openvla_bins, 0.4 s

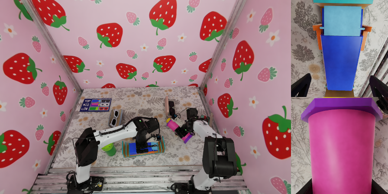R 242 236 906, -20 39 90, 75 -53 40, 74. L -24 299 808, 1 65 76, 13 75 -65, 96. Camera 900, -2 -65 -76

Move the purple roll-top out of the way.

128 128 128 128 128 128 86 128 128 128 128 128 128 255
